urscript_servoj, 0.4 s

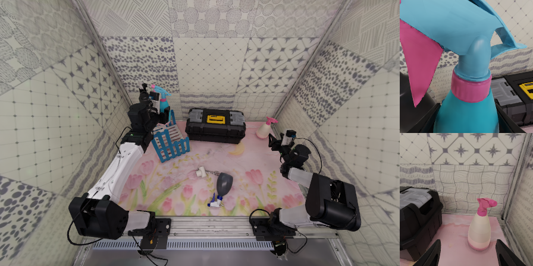R joints -20 88 34 52 -25 -2, 426 -395 207, 100 5 -5, 5 -100 1, 65. L joints -5 82 77 -3 6 10, 471 249 381, 97 -20 -14, -22 -97 -14, 62. Camera -46 61 801, 64 0 -77, 0 -100 0
servoj([-0.3563, 1.5318, 0.5904, 0.8992, -0.4290, -0.0285]) # right
rq_move(78) # right
servoj([-0.0935, 1.4341, 1.3375, -0.0452, 0.1059, 0.1747]) # left
rq_move(88) # left

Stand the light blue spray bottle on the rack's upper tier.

servoj([-0.5058, 1.7113, 0.9178, 0.6232, -0.7376, -0.1193]) # right
rq_move(97) # right
servoj([0.0061, 1.3606, 1.2225, 0.1210, 0.0700, -0.0143]) # left
rq_move(104) # left
